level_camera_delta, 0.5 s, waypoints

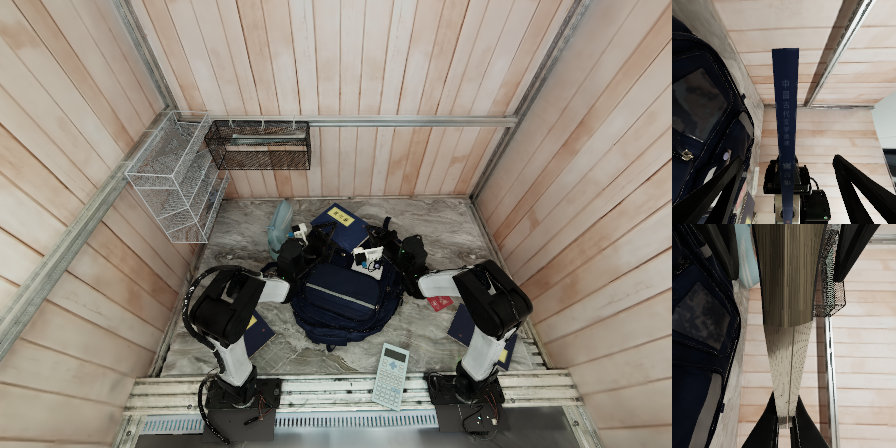R 108 711 556, -58 3 81, -2 -100 2, 9. L -10 711 534, 67 2 74, 1 -100 2, 93. Camera 888, 0 78 63, 100 0 0

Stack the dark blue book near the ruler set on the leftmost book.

R500500500499499500491 L500500500500500500496
